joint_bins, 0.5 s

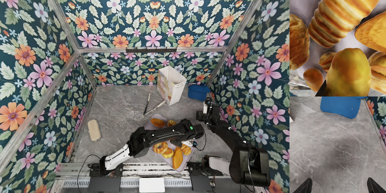R joints -7 70 35 -8 6 -3, 334 -367 120, 69 -20 -70, -17 -98 12, 79. L joints -74 138 130 -85 -14 38, 161 -124 103, 22 11 -97, -90 40 -16, 37. Camera -115 62 881, 63 0 -77, -1 -100 -1

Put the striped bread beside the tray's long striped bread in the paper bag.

128 128 128 128 128 128 210 128 128 128 128 128 128 91
